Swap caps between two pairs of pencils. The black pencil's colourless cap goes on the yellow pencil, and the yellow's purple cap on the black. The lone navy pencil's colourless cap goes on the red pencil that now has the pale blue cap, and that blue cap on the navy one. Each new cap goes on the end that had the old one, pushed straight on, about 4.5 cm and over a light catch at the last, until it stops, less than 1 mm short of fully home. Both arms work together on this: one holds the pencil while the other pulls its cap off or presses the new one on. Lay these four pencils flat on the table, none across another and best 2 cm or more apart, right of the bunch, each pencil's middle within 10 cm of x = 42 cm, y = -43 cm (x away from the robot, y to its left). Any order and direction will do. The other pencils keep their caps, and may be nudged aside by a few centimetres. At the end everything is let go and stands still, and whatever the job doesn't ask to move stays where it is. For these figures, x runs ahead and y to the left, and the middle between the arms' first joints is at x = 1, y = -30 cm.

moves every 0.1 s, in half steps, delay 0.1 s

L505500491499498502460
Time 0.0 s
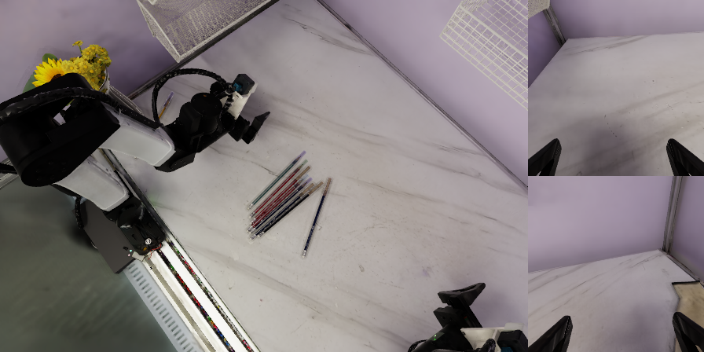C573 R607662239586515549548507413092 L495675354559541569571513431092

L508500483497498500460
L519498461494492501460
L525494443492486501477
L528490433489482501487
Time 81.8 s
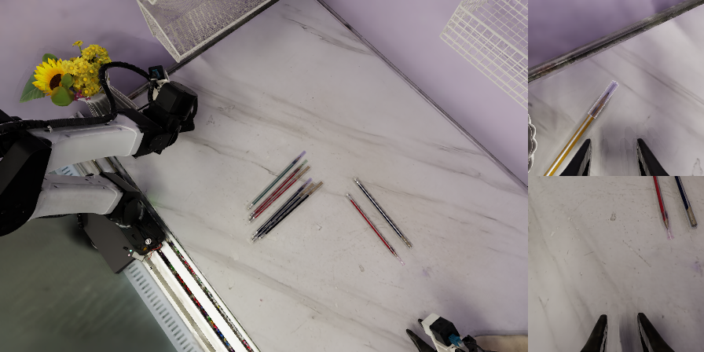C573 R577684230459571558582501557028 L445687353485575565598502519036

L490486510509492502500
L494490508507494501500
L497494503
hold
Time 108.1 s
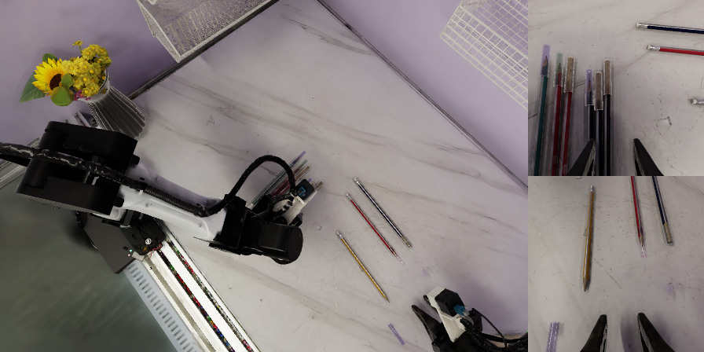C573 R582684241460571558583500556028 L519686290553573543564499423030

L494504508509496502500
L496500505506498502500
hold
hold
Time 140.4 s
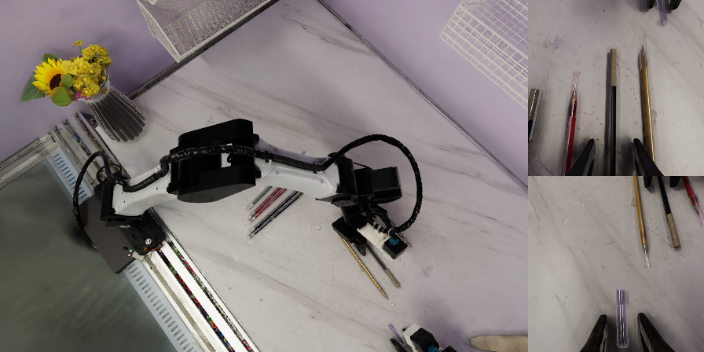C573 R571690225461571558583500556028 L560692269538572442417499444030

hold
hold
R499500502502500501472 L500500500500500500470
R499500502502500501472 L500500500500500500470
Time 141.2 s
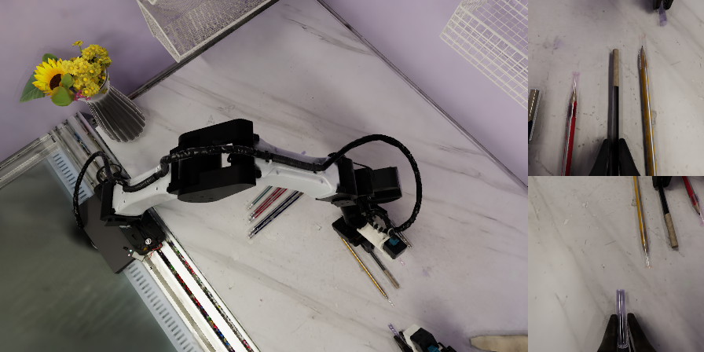C573 R571690224461571558583501556009 L560692269538572442417499444005

R500470503 L503468505
R502464504 L505470504
R512464517 L506472499
R521466528 L506472499
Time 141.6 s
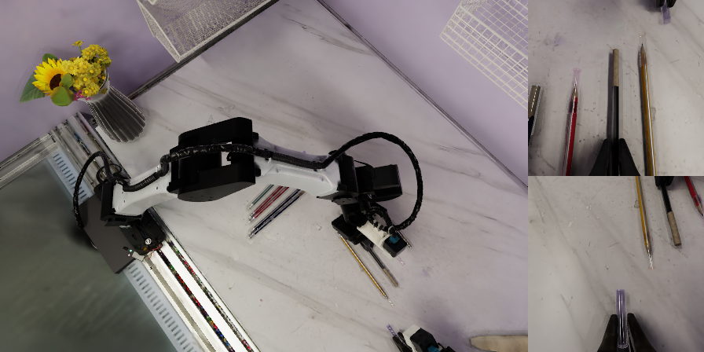C573 R570689224459571558583502556009 L559691270537572442417498444005

R533472545 L508472499
R533478555 L508472499
R526486547 L508474499
R521494540 L506478499
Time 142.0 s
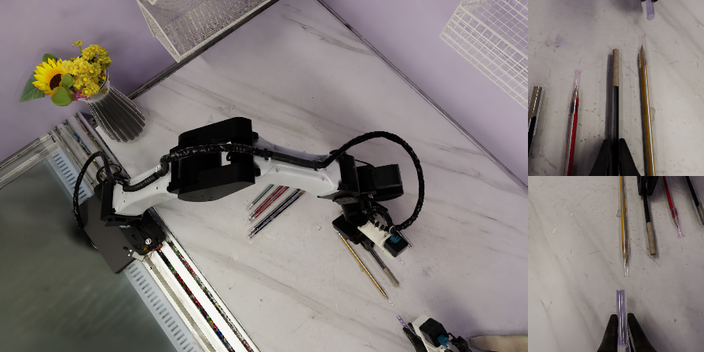C573 R575686230461572558582499557009 L560691270537572442417498444005

R521494538 L503482500
R523492539503502503492 L503484500
R520490539 L504484498
R516488534 L503486500
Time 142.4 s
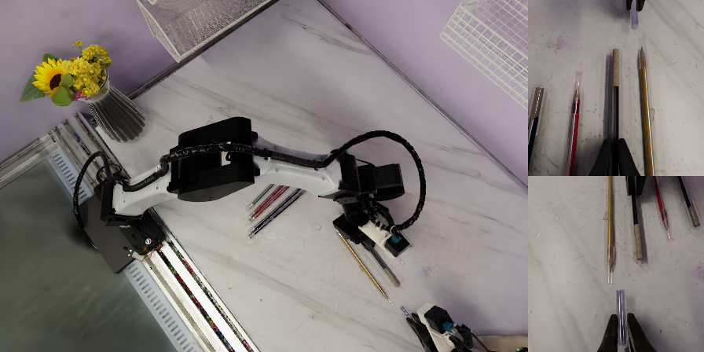C573 R578687234460572557582501557009 L560690270537572442417498444005

R513488531 L503488500
R515488530 L501492498
R516488531
R516488531
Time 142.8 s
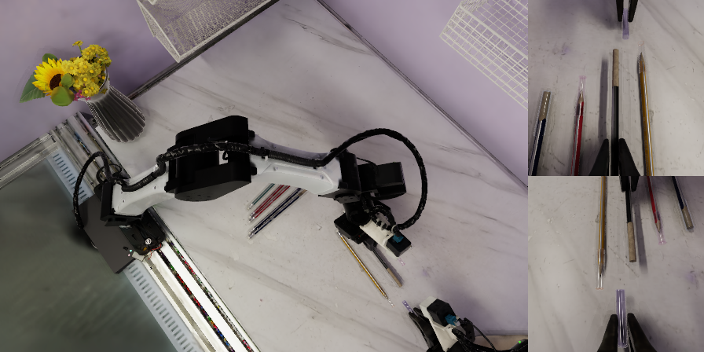C573 R579688236460572556582501557009 L560688270538572442417499444005

R513488528
R508486525
R507488521
R506486518
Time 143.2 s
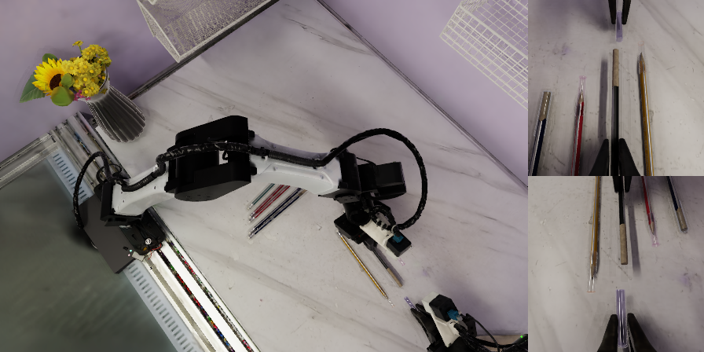C573 R580688238460572556582501557009 L560688270538572442417499444005

R506486518
R506486518
R506486518
R506488515
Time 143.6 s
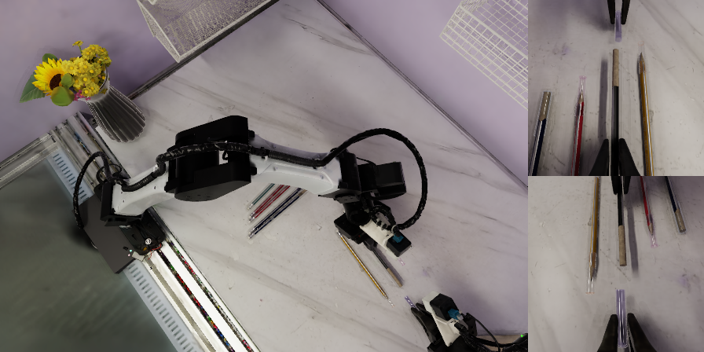C573 R581687239460572557583501556009 L560688270538572442417499444005

R504492511
R502498504
hold
hold
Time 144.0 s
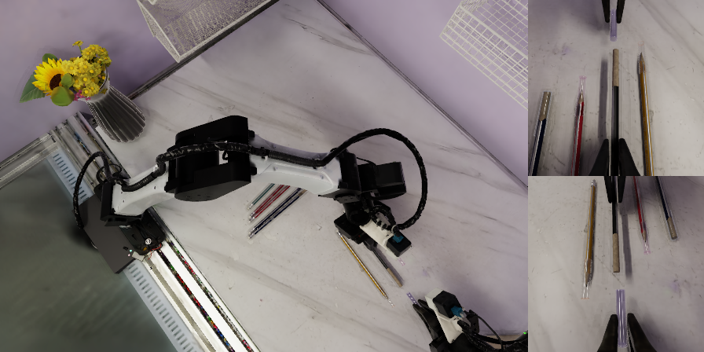C573 R581686240460571558583500556009 L560688270538572442417499444005

hold
R496500505500498500492
R495498509499496502492
R493498512
R491498511
R488500508
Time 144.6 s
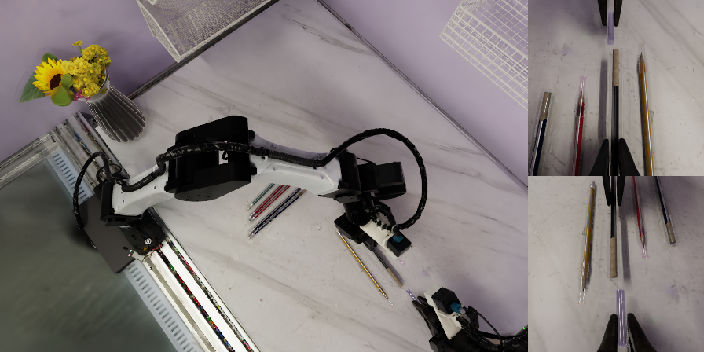C573 R581686242460571558582500557009 L560688270538572442417499444005

R488500508
R490500510
R488500511
R484500513
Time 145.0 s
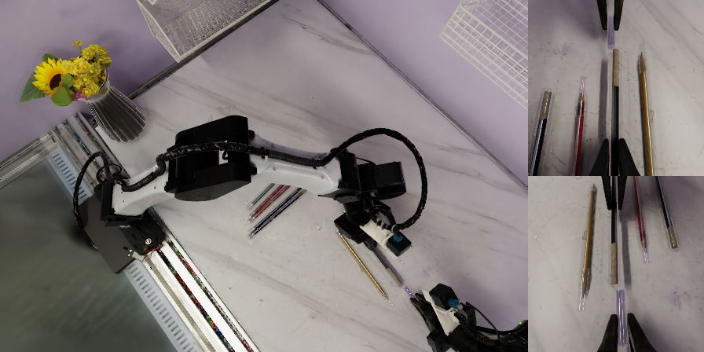C573 R580686244459571558582501557009 L560688270538572442417499444005

R479498517
R479498514
R478498508 L502500494
R481496505 L503498493
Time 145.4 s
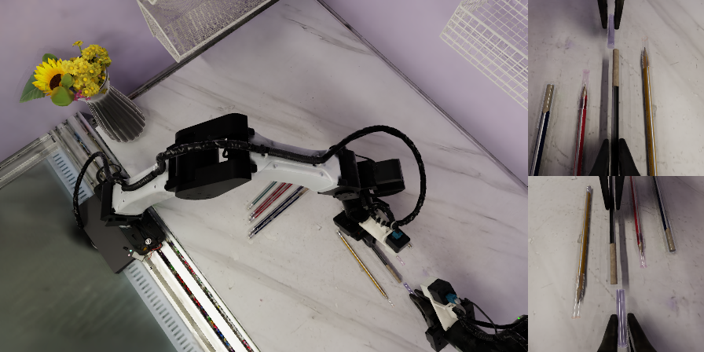C573 R580687245460571558583500556009 L560688272538572443418499443005

R481496505 L503498493
R481494505 L503498493
R500500500500500500492 L503498493
R500500500 L503496493
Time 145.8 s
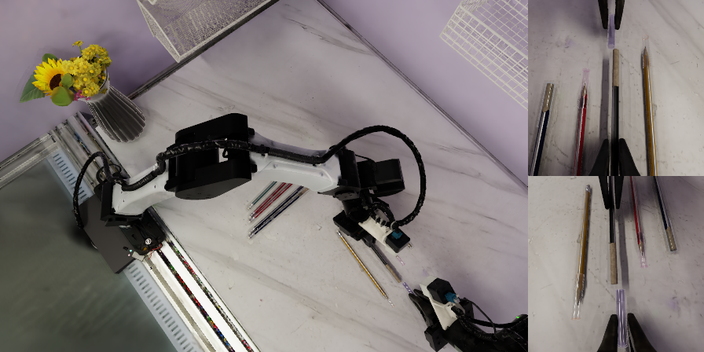C573 R580687245460572557583501556009 L560689272538573443418498443005

L503496493
L503496493
R505498494 L503496493
R509498489 L505496494
R511498486 L505496494
R512498482502498501492 L502498494
R512498482
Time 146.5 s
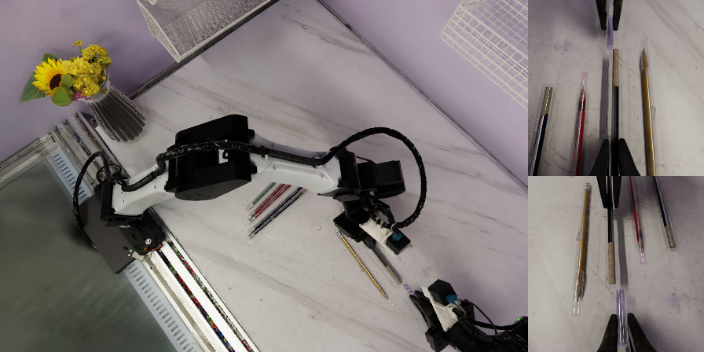C573 R581687244461572558583501556009 L560688271538572443417499444005

R513498480 L502498504
R511500483 L499500507
R508502486 L498504512
R507502488 L497506513502496504496
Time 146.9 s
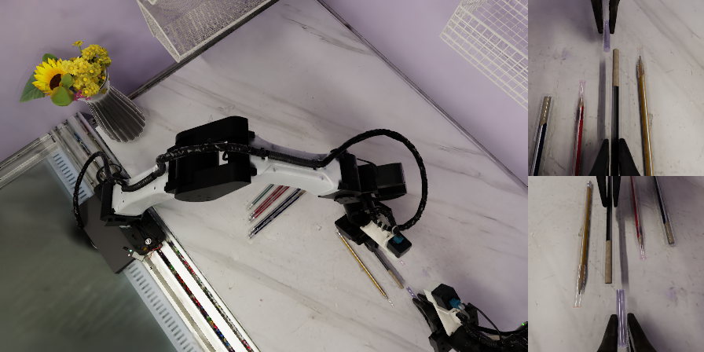C573 R581687243460571558582500557009 L561687269539571441416500445005

R509502489 L497506513502494504496
R508502491 L497506513502496504496
R508502491 L497506510502496504496
R506502492 L495506509
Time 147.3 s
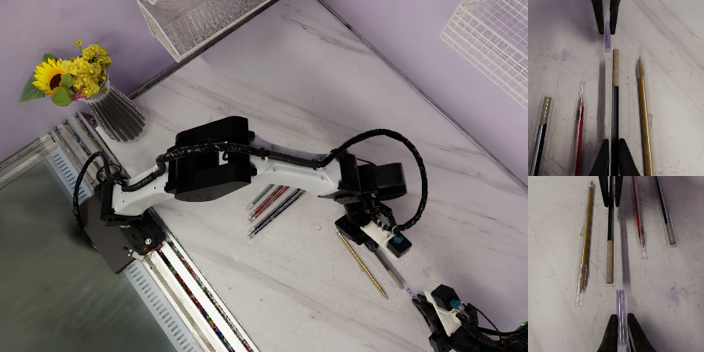C573 R581687243459571557582501557009 L561687269539571441416500445005

R506502492 L497506507
R505502494 L497506507
L496506505
L498506506
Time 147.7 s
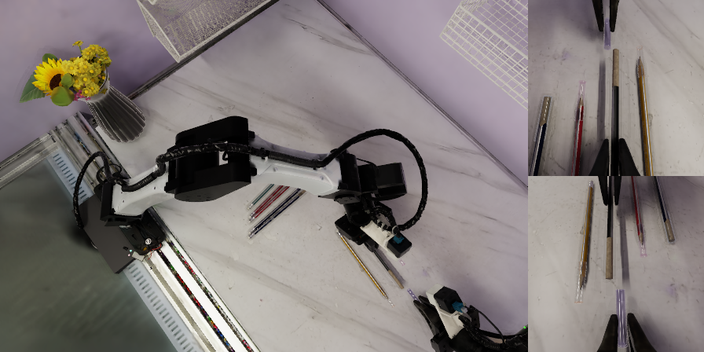C573 R582687242459571558582501557009 L560687269539571441417499445005

L498506506
L499504504
L499504504
hold
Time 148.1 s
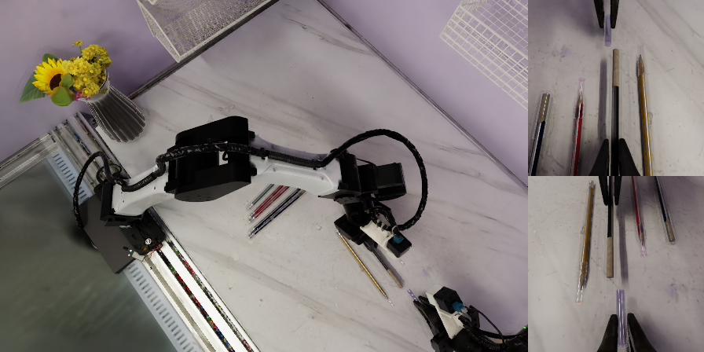C573 R582687242459571558582501557009 L560688269538571441417499444005

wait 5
R498498496500498497492
R495496491
R493494487
R493492487
R490492490
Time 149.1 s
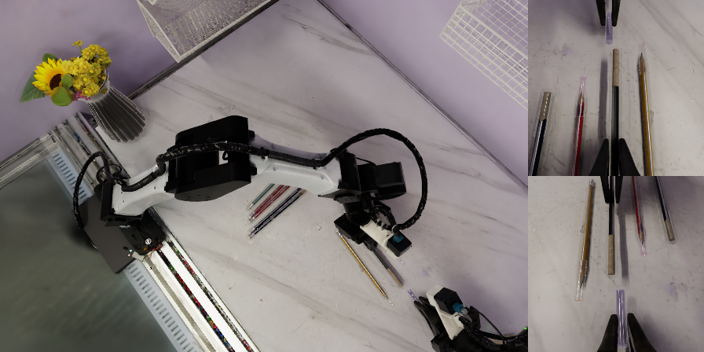C573 R582687242459571558582500557009 L560688270538572442417499444005

R491492492
R489492494
R489492494
R491492492
R492492494
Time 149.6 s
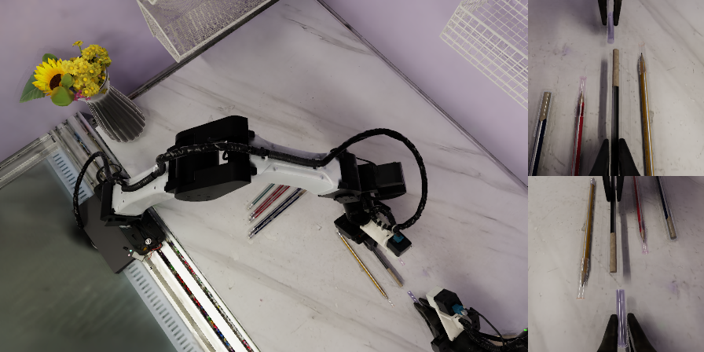C573 R582687241459571557582501557009 L560688270538572442417499444005

R497490497
R500492500
hold
hold
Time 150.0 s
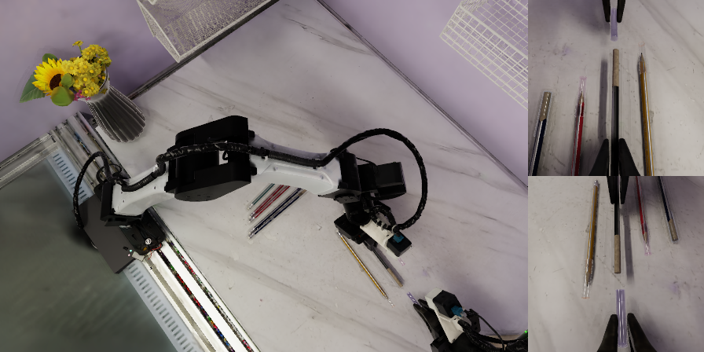C573 R581686240459571557582500558009 L560688270538572442417499444005

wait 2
R497502503
R495502506
R494502508
R494500511
R495498516
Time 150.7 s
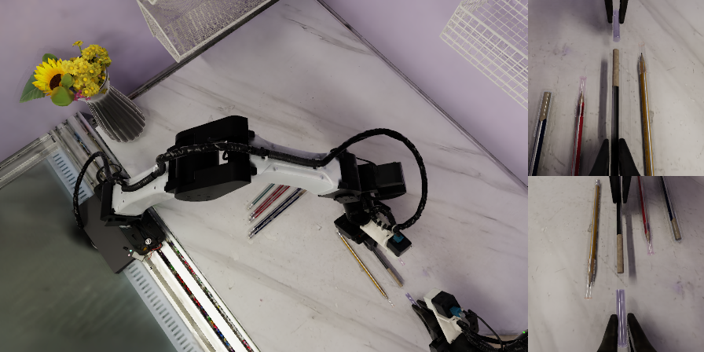C573 R580686240459571557582501558009 L560688270538572442417499444005

R497498520
R497498523
R497498523
R496498525
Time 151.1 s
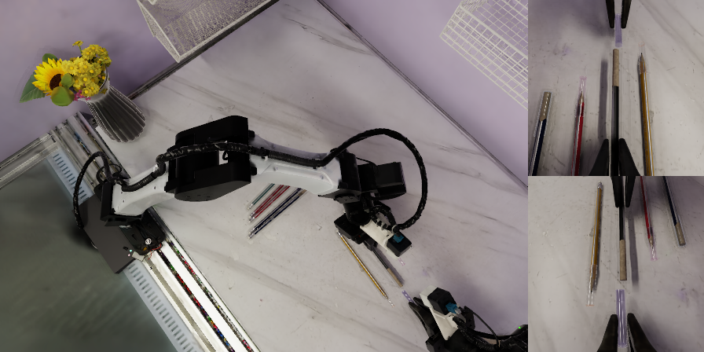C573 R579686242458571556581501558009 L560688270538572442417499444005

R496498525
R496498525
R495496522 L499500494
R498496519 L499500492
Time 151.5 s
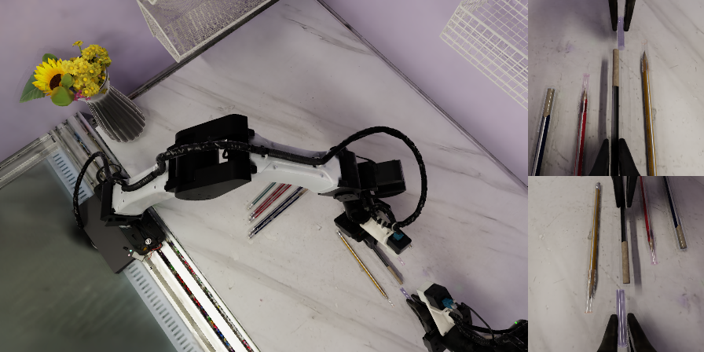C573 R578687243459572556582501558009 L560688271539572442418499443005

R497494516 L499500494
R497494516 L499500494
R497494516 L499500494
R496494515 L499500494
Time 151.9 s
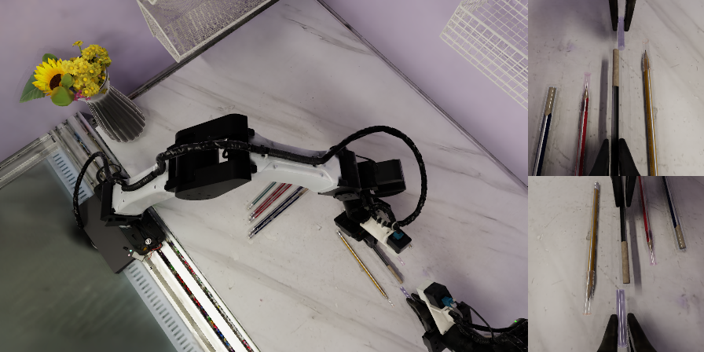C573 R578687243460573556582501557009 L560688271539572443418499443005

R496494512 L499498494
R494496511 L501498493
R497498503 L501498496
R503500497
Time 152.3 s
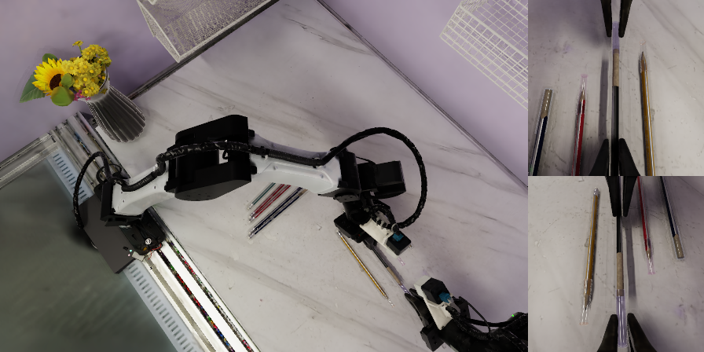C573 R577686246460572557581499558009 L560688270538572442417499444005

R505500494 L499500504
R505500494 L499500504
R503500497 L499500504
R503502497
R503502497
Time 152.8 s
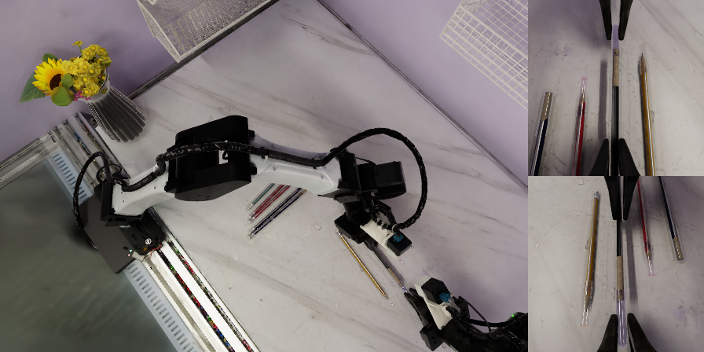C573 R577686246459571557581500558009 L560688270539571442417499444005

R503502497
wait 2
R497502503502498504492
R495504506505496504492
R493504512506494505492
R489504520506494505492
R484504526506496505492
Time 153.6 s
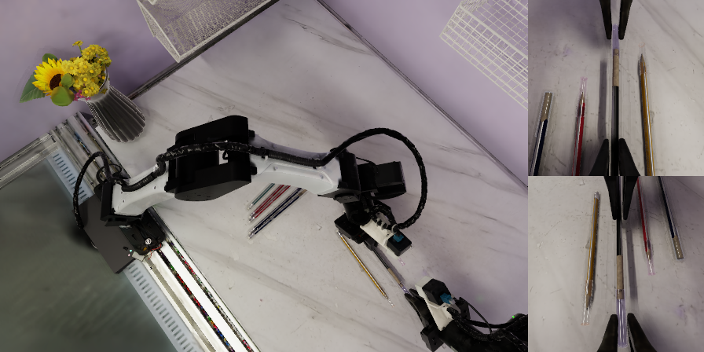C573 R577686246459571558581500558009 L560688270539571441417499444005

R482502532505496504492
R479502539505496504492
R477502541505498504492
R475502541503500503492
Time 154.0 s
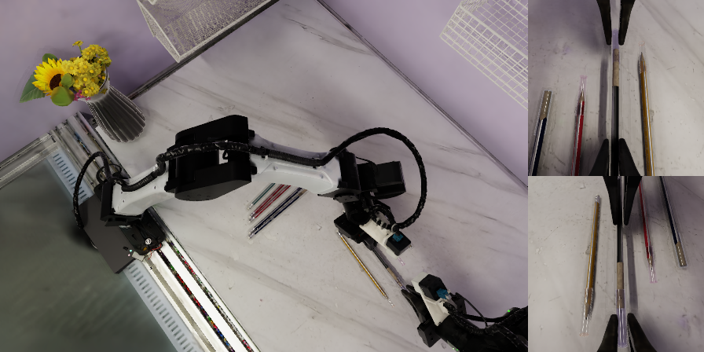C573 R576686248458571557581500558009 L560688270539571442417499444005

R471500543
R468498543 L502498494
R474496538 L507496495
R480494528 L507496495
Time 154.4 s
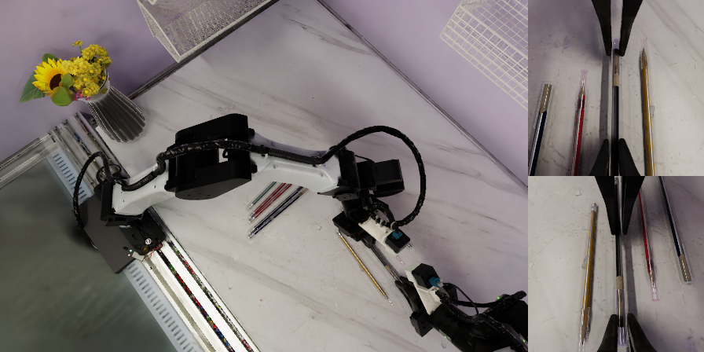C573 R573687252458571557582502558009 L559689271538572442418497443005

R485498522 L507498495
R490502515505498497492 L505502497
R494504511504498495492 L507506498
R498508506504498495492 L506510499
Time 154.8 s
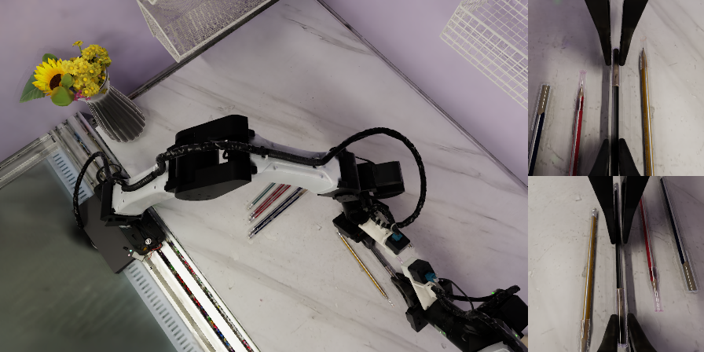C573 R571687254458570557582503557009 L559689271538573443418497443005

R501508506502498494492 L508510499
R504510501502498494492 L508514499
R507514498499498494492 L508516499
R505512497 L508514499
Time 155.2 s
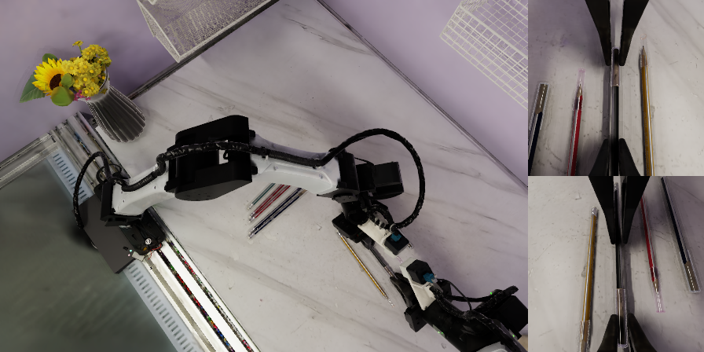C573 R571688254458570558582502557009 L559690271538573443418498443005

R504512498 L506514499
R500512500 L506514499
R500512500 L504514501
R500512500 L504512501
